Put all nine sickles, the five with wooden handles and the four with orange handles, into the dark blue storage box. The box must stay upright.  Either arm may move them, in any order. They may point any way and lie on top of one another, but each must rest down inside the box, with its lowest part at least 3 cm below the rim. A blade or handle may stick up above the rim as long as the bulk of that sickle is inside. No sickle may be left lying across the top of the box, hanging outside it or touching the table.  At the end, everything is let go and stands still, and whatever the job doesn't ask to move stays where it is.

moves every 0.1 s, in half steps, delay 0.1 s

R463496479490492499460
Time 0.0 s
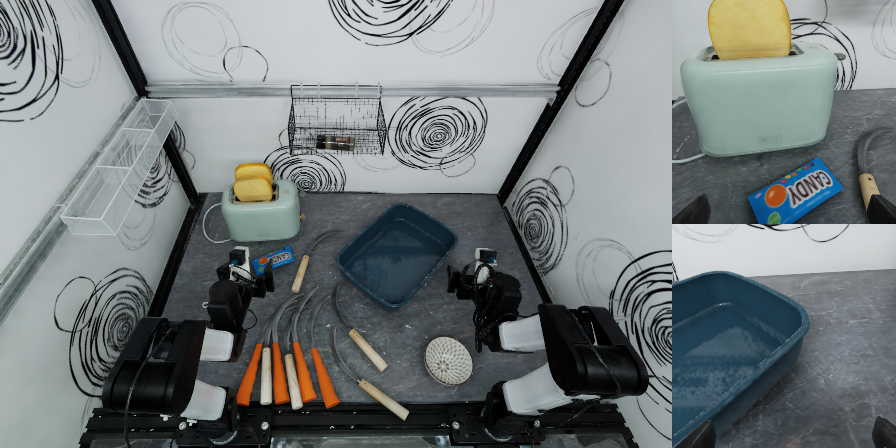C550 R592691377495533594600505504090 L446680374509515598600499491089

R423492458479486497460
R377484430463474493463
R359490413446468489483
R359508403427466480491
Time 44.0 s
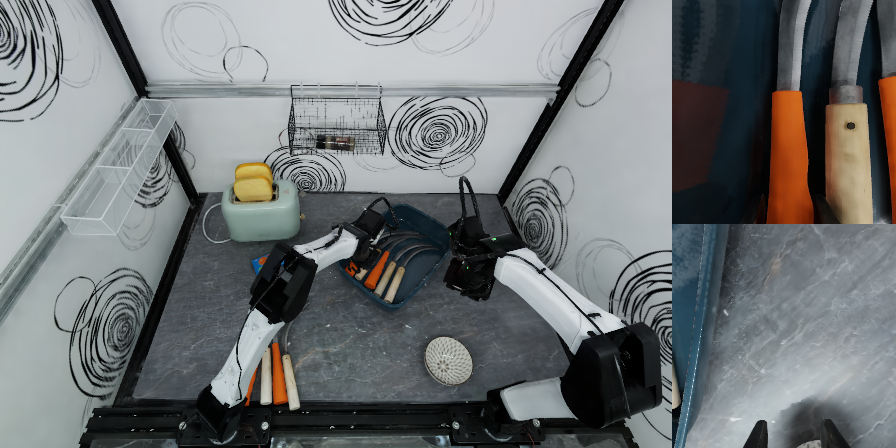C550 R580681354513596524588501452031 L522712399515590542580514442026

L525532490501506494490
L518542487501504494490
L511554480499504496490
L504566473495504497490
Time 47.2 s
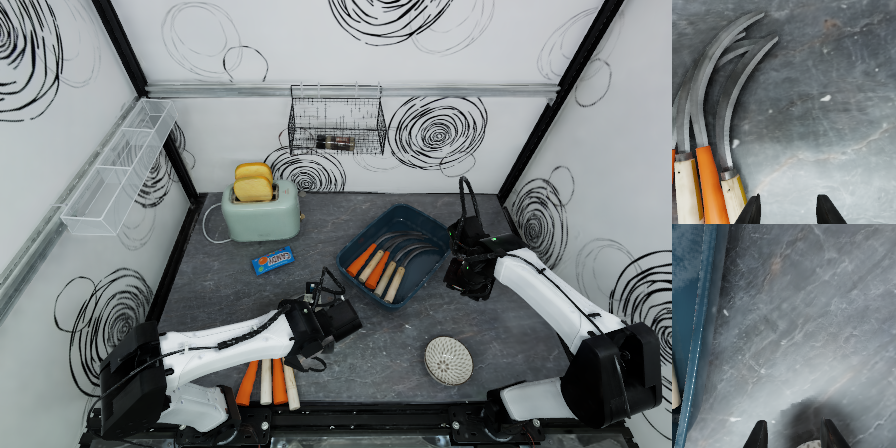C550 R580681354513596524588501452031 L485690324495590542600504503031

L425570414503450494500
L453584456503458494500
L481576493505468491500
L504566501506482487500
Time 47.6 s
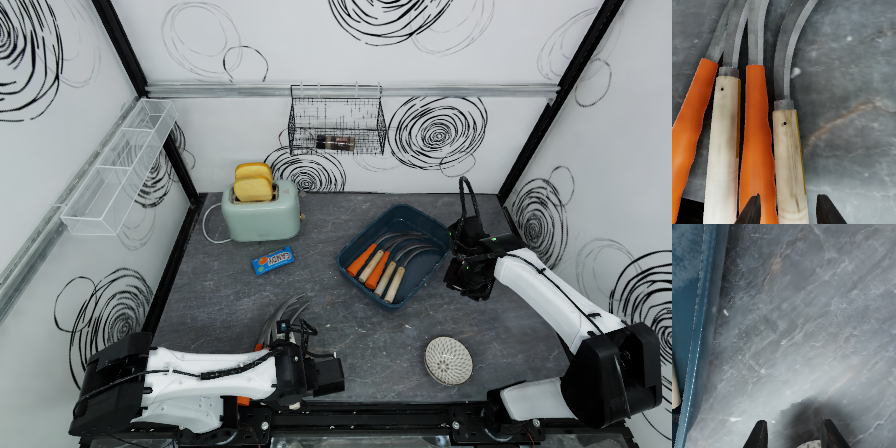C550 R580681354513596524588501452031 L471704308484590540597508523031

L519548505506490485500
L523536507506494485500
L521526507504496487500
L514526502503498490500
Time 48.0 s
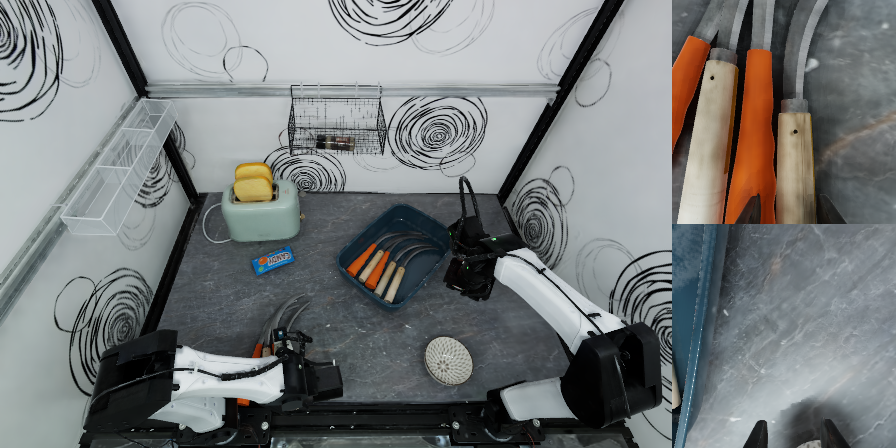C550 R580681354513596524588501452031 L473710310486589543596503526031

L507528495497498492500
L507522495497498494500
L507518495497498494500
L505518493
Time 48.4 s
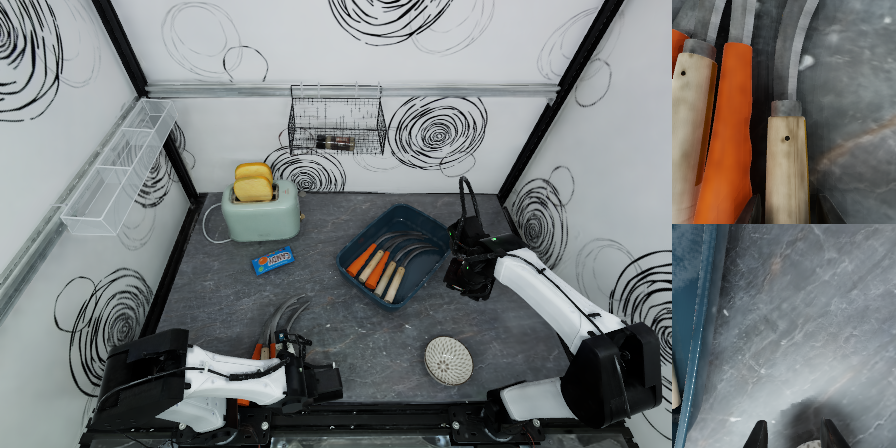C550 R580681354513596524588501452031 L473714310486589543596502527031

L503516492
L501514492
L499514490
L499512490
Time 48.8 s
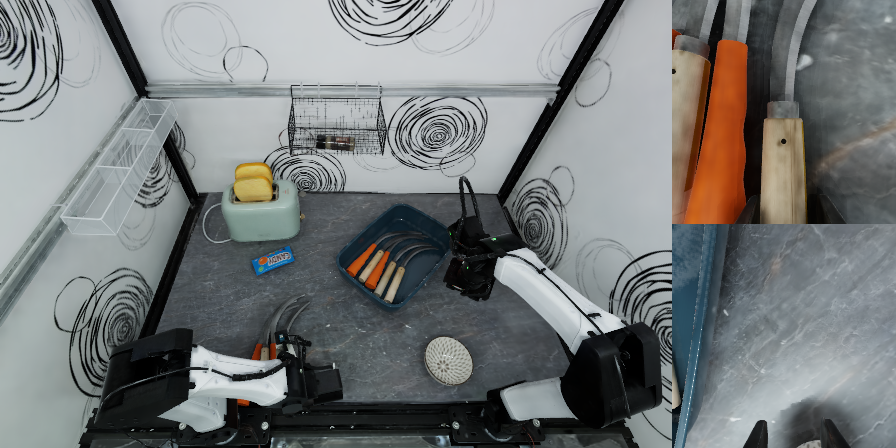C550 R580681354513596524588501452031 L473714310487589544596501527031

L499514490
L499514490494498499500
L498514488494498499500
L498512488494498497500
L498514488494498497500
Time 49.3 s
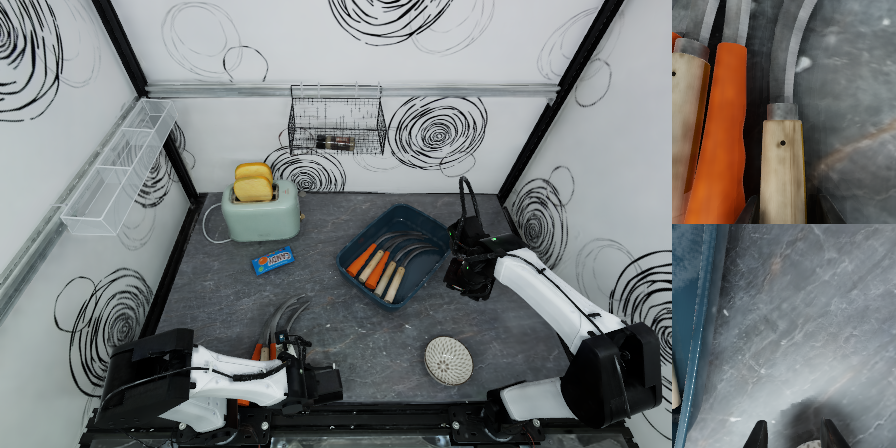C550 R580681354513596524588501452031 L473714310487589545596501527031

L498514488494498497500
L500514488494498497491
L501514490494498497491
L505514489492498497473
L507514491492498497477
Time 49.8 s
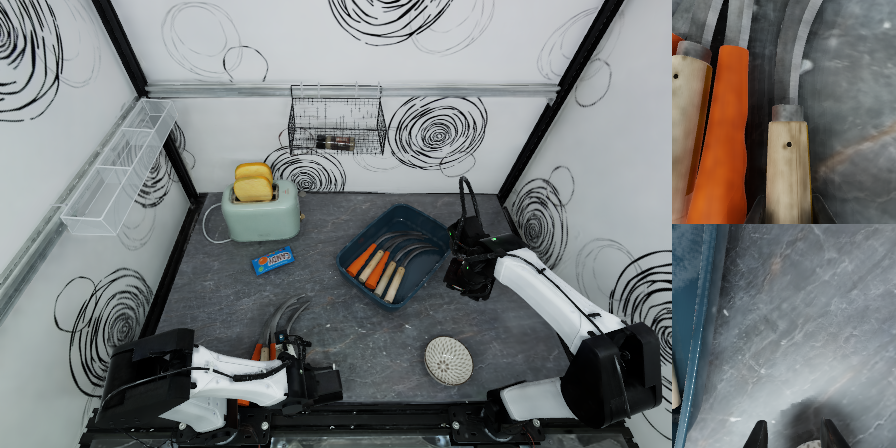C550 R580681354513596524588501452031 L473714311487588545596501527022

L518480499492500497478
L527446508491500495478
L549394530493506495478
L563354548495514495490
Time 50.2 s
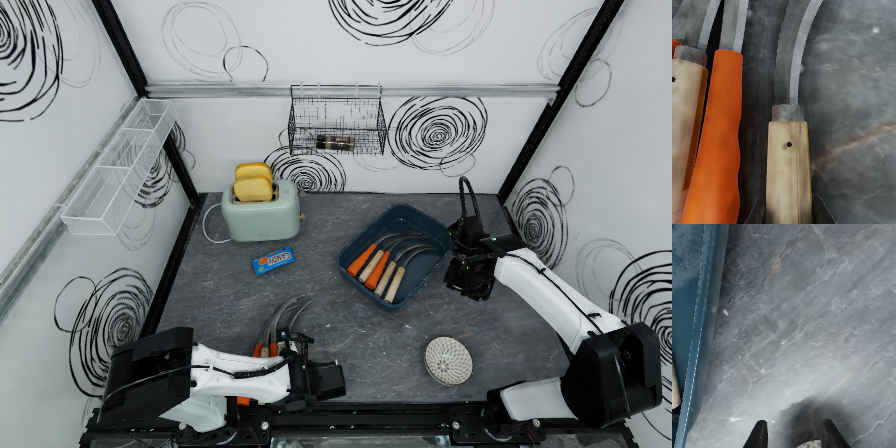C550 R580681354513596524588501452031 L477709313488589544596499528022

L579358572497524496490
L583380585496532503490
L594430598497540506490
L614464607497544506490
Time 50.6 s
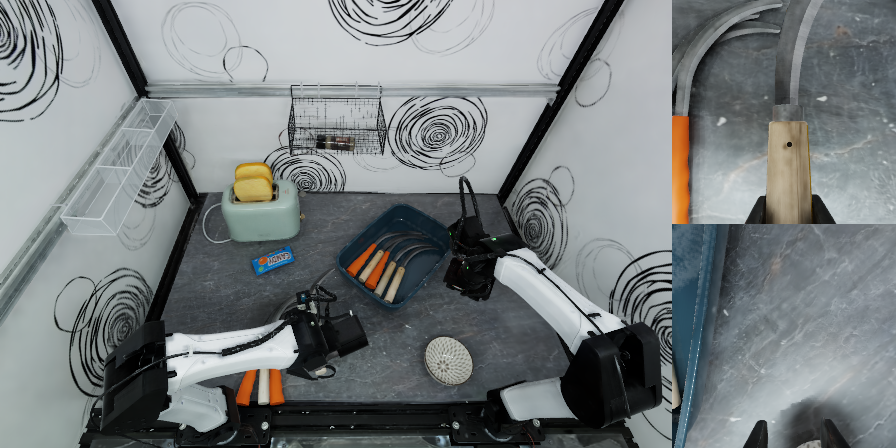C550 R580681354513596524588501452031 L492688328495589546598495521022

L631486615498548500490
L649486625501550492490
L658480631502548484490
L662476633503548481490
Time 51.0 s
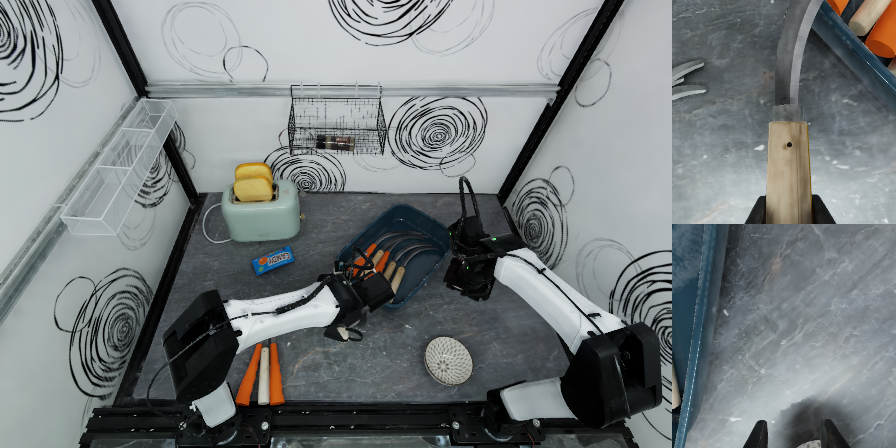C550 R580681354513596524588501452031 L507689344498590543600500504022

L662478633503546481490
L660480631504544483490
L648510621504540483490
L635538610502538486490
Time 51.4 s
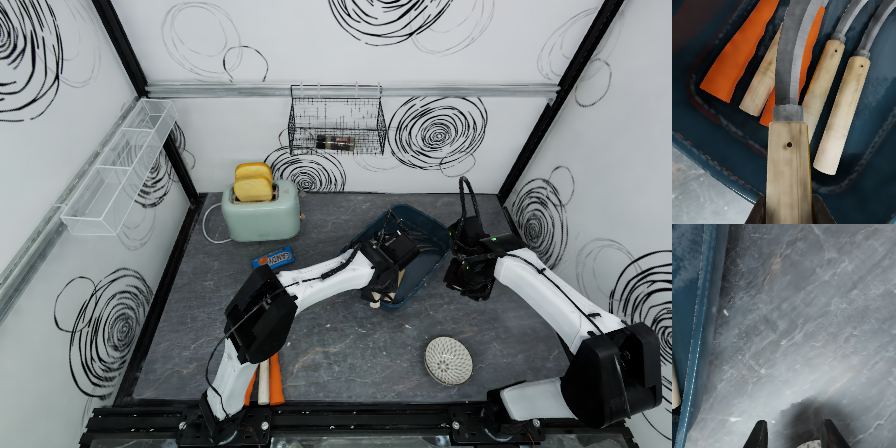C550 R580681354513596524588501452031 L531689366512589543599494486022

L588572568499528490490
L556586537499520492490
L530566512501512492490
L528540512504508487490
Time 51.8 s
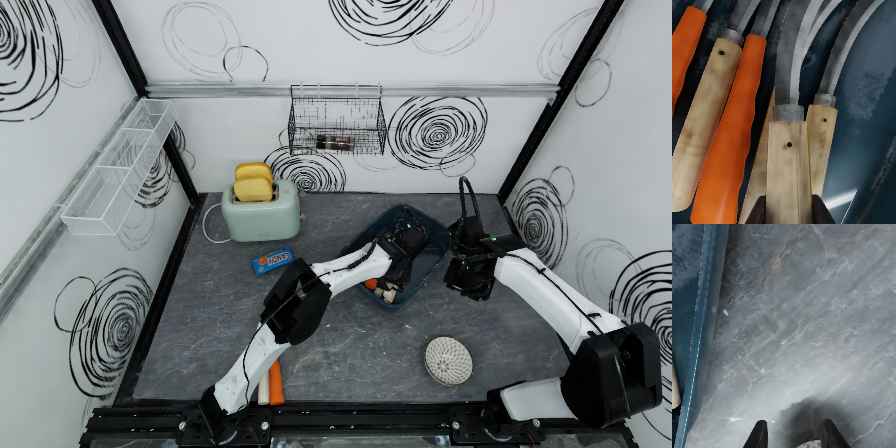C550 R580681354513596524588501452031 L542705376516591539597494474022

L531522516506506485490
L529518516506504485490
L526518513506504487490
L521522509503504490490
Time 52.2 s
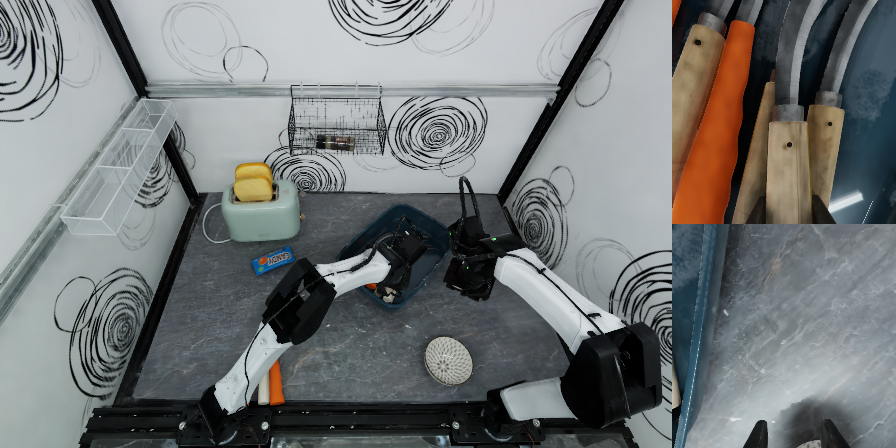C550 R580681354513596524588501452031 L543708377519589541596492473022

L512530502501504494504
L508538497
L501546492
L498554488
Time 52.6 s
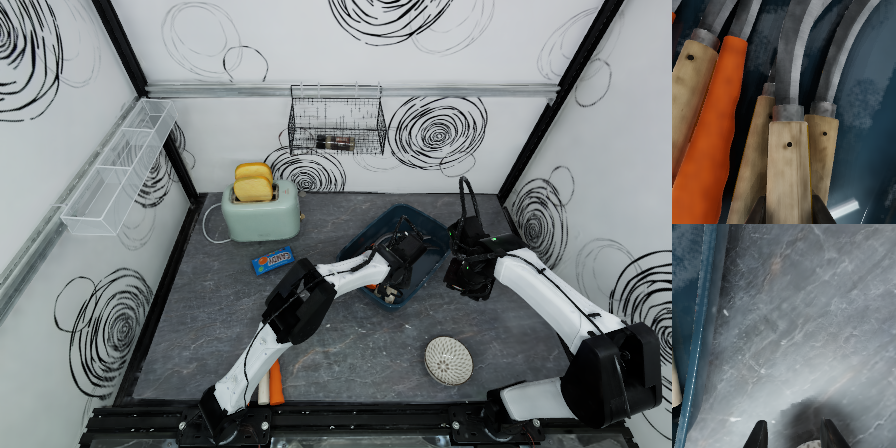C550 R580681354513596524588501452031 L545708378522588543596490473022

L494560487
L492568483494504501500
L492568483492504503500
L492568483491504505500
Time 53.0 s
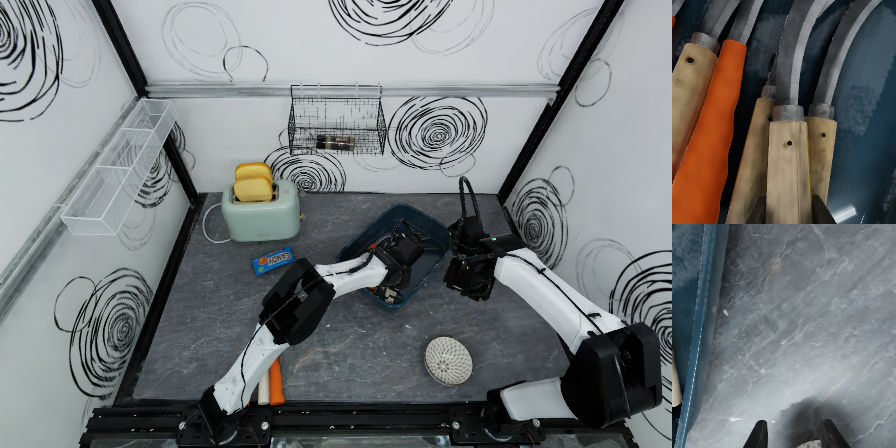C550 R580681354513596524588501452031 L545708378524586545595488473022

L491568481489504508500
L489568481487504508500
L489568479487504508500
L489568479487504508500
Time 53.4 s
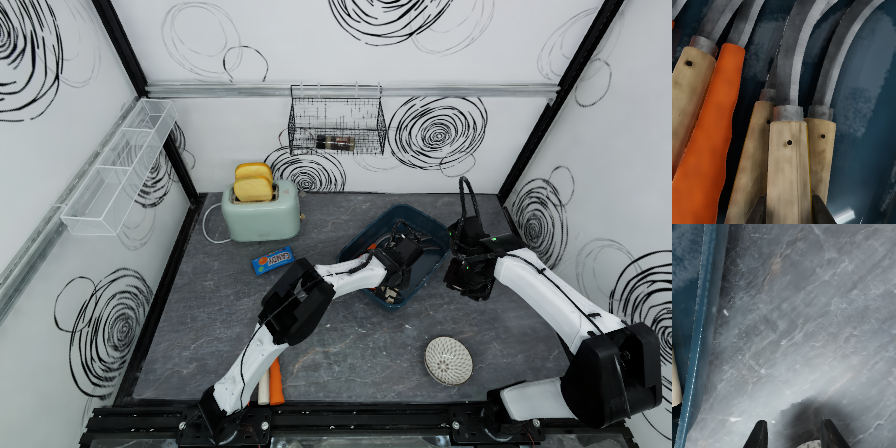C550 R580681354513596524588501452031 L545708379525585546595487473022

L489568479487504508500
L489568479487504508500
L496536486487504508514
L503508494487504510509
L503478492487504508505
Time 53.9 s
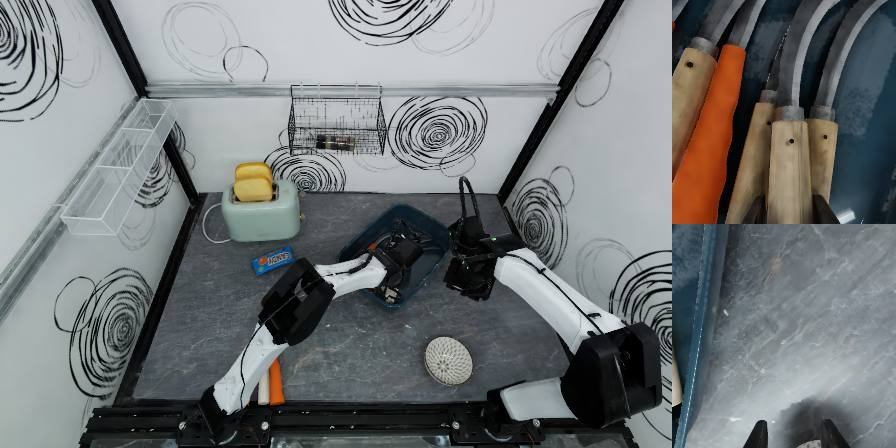C550 R580681354513596524588501452031 L545708379524586545596488473033

L503450490489504506500
L485402478492500501500
L472360470498498498500
L433364441501492496500
